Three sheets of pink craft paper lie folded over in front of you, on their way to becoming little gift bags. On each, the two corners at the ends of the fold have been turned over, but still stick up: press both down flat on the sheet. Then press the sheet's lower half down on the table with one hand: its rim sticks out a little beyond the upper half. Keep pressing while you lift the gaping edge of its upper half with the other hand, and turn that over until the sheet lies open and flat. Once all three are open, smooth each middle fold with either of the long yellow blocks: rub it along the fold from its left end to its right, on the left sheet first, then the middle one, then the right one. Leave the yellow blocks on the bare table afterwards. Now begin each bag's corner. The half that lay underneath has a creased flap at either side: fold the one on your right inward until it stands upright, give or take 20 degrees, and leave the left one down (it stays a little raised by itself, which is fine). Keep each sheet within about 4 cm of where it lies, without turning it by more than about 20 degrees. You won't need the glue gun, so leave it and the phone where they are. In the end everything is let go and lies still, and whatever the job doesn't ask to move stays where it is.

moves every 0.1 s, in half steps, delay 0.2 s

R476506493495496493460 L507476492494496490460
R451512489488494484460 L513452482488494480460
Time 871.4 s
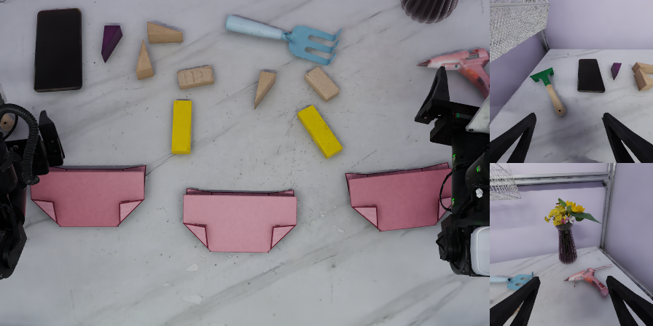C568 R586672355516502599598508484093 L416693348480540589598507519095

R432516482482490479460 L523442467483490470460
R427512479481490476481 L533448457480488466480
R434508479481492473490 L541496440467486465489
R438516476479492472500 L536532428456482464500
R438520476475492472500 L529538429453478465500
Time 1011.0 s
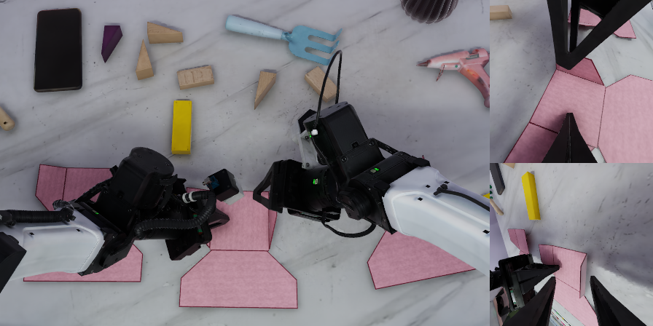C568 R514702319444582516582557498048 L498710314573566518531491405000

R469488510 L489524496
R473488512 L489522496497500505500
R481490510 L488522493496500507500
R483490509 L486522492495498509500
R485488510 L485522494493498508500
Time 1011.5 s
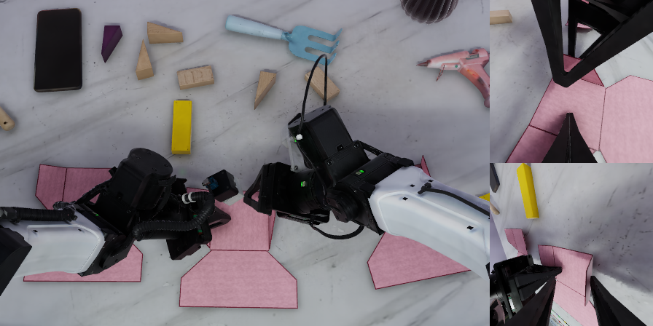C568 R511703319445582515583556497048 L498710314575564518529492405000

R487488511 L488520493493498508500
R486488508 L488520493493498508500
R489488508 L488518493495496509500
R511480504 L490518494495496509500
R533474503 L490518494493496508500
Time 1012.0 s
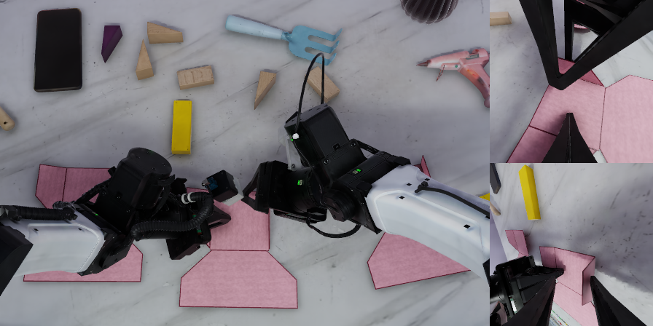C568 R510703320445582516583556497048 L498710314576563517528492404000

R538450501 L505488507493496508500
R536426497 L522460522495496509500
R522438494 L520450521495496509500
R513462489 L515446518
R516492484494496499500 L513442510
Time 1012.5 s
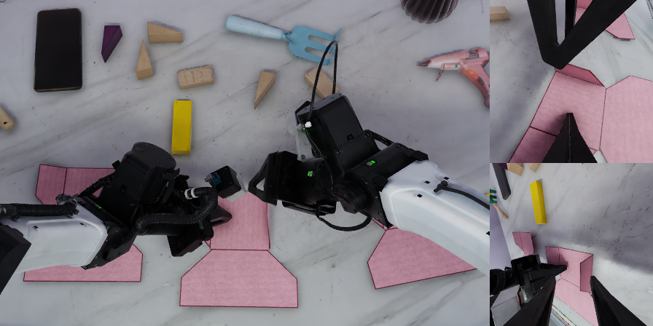C568 R512696322445581519582557497048 L499710315573567516529490405000

R517502482492498498500 L515436511507500492500
R515500486494498499500 L522428515509500489500
R513498489 L524422518512500486500
R509498492 L528416523513500485500
R506496494 L530416524514502483500
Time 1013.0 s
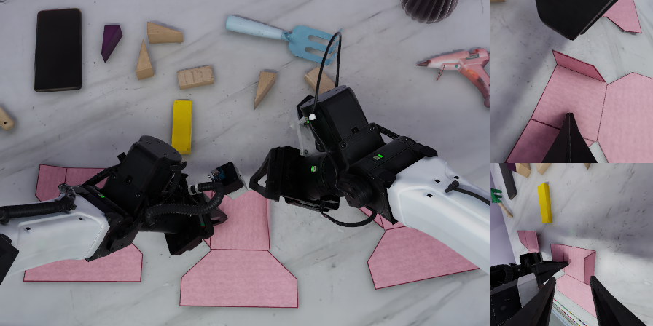C568 R513693321445581517582557497048 L497710314567573513532487406000

R503496495 L532422525515502481500
L532426525515502481500
L530428524517502482500
R503504499 L532428525517502482500
R503506499 L532428525517502482500
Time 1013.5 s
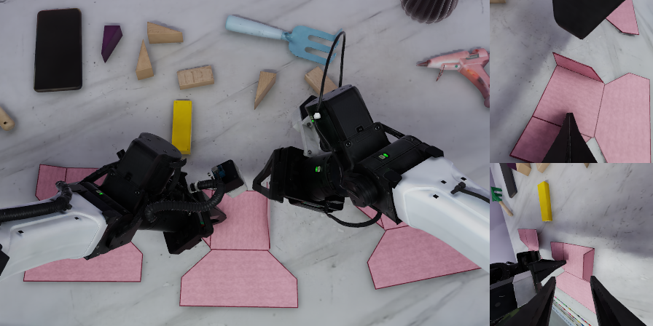C568 R514692320444581516582557498048 L496709314567573512532487406000

R501506498 L530434524514502483500
R501504498 L523456513510502487500
R501504498 L514480503505502491500
L506496497
L504500497
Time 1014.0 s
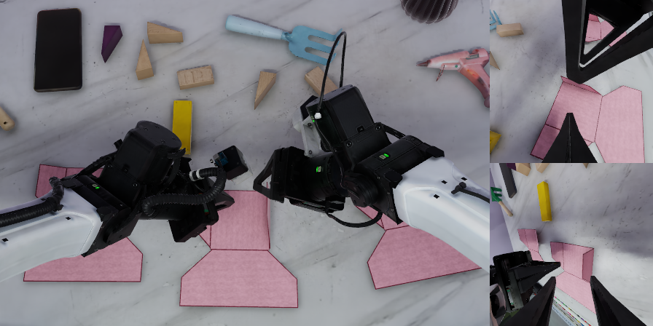C568 R514692320444581516582557498048 L500700318571568518531491405000

hold
L499504497
L497506496
L497506496
L497506496
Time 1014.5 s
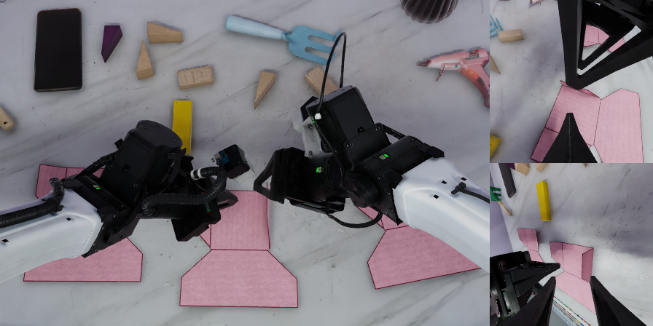C568 R514693320444581516582557498048 L501699318573566518531492405000

L496506495
L497506496
L497504498
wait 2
L477486503491494504500
L458472506483490506500
R479484504 L436468508476486510500
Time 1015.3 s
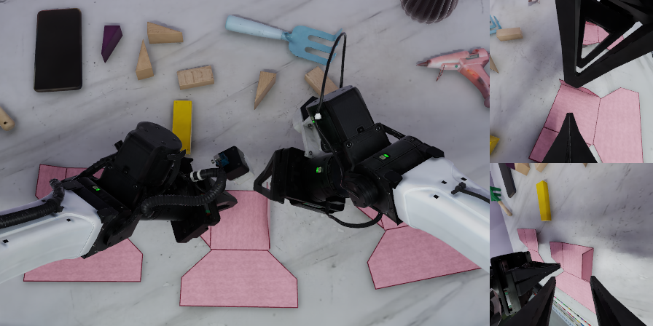C568 R514693320444581516582557498048 L500700317573567517531491405000

R459466507 L424466517474482510500
R437464515 L418482511471484511500
R420468519 L414498502467484514500
R418488518 L412504497469486515500
R421500518497506496500 L415498496469488515500
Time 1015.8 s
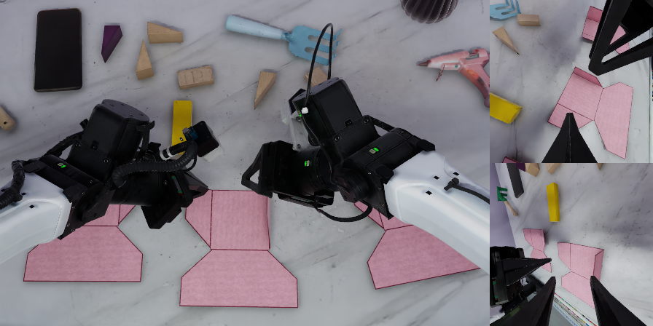C568 R508688321443580516581558500048 L488695321568572516542481411000

R420500519497506496500 L418492500472488514500
R418496523499506497500 L418490500474488513500
R417492525501506498500 L417496497472486514500
R418494523501506498500 L415500491472486514500
R418498520499506497500 L414502493471486516500
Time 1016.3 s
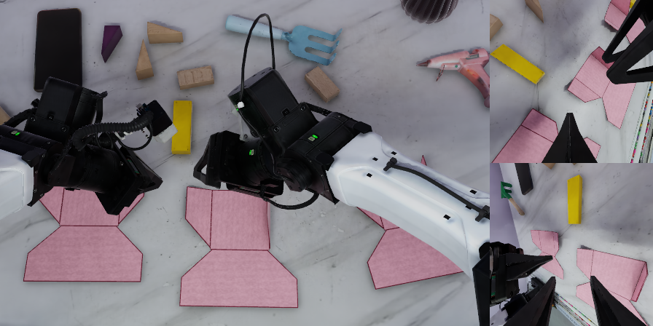C568 R491688324443581514582558500048 L471695323560579512555471421000

R418500518499506497500 L413506495471486516500
R421510518500506496500 L412512494469486519500
R424518517500506496500 L410514493469484519500
R439534514500506496500 L414520490469486519500
R456546512499506497500 L425522487471486518500
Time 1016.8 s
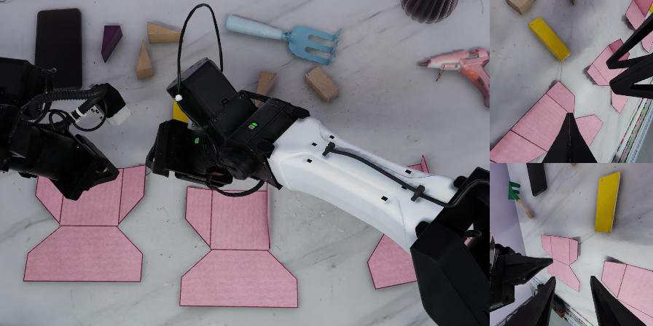C568 R475688327443581515582558501048 L456694326554584509566465433000

R469546510499506497500 L437524485472490517500
R474528513 L457518483479494513500
R477520512 L467522486482496511500
R475514511505504503500 L472524489485496510500
R475514511505502503500 L474528490483496509500
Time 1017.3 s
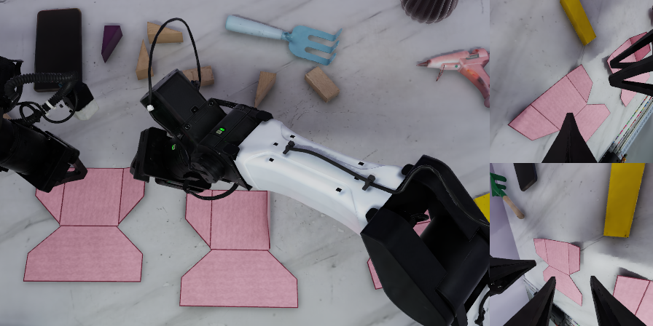C568 R470697328446583513583555498048 L445696327547588505574463444000

R479522509 L474528490483496509500
R483524506 L475526491486494508500
R483524506 L476524493486494508500
R484524505 L476524493488494509500
R486526501 L477526492486494508500
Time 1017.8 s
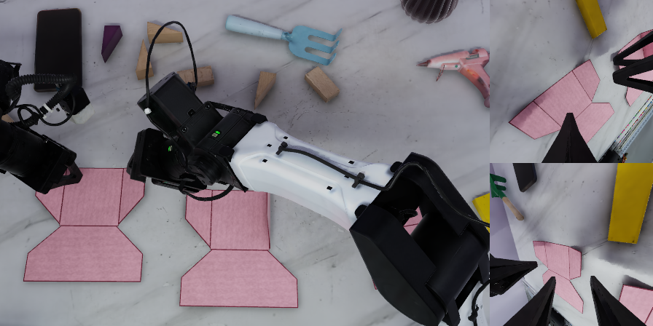C568 R468699329444582514583556498048 L442699326545589503576463447000

R488522500 L482522492489494508500
R491518500 L483518490490496506500
R494518499 L485516489488496505500
R494518499 L486514488488496505500
R494518499 L487514486488496505500
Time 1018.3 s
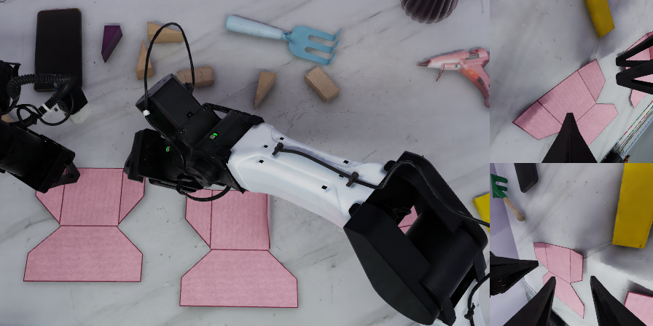C568 R467700329443581515582557499048 L441701327544590503578464448000

R495516497 L486514488488498505500
R497510498 L489512487488498505500
L492508489492498502500
R500496504 L497500494
L498496499
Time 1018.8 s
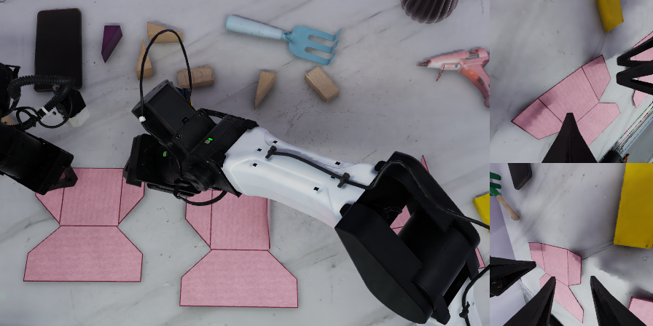C568 R466703329445582515583556498048 L440703326542591500579463451000

L500496500
L502496501
L501496503
L501496503
L501496503
